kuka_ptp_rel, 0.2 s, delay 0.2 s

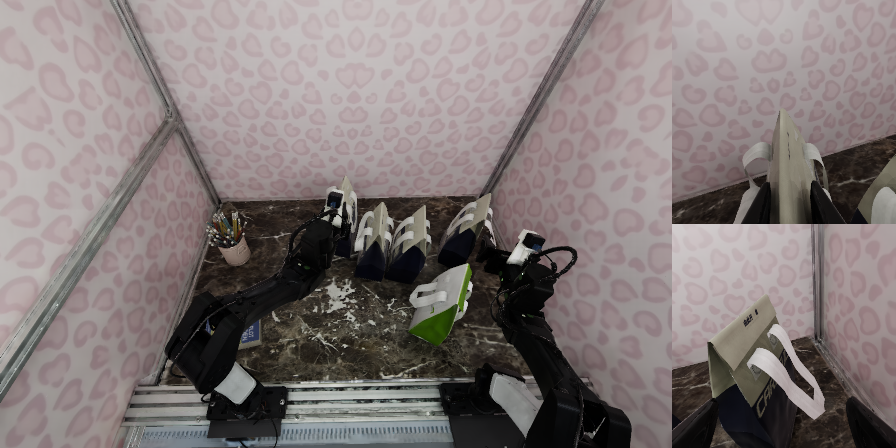R joints -19 55 22 29 -7 7, 339 -394 237, 98 -19 -8, -20 -97 -14, 89. L joints -38 90 57 33 -22 6, 432 57 305, 96 -27 -1, -27 -96 -9, 28. Camera -103 70 877, 63 0 -77, -2 -100 -1

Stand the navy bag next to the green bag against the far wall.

L: PTP_REL {A1 3.25, A2 4.56, A3 6.10, A4 -1.96, A5 9.02, A6 0.27}
L: GRIP(0.3)
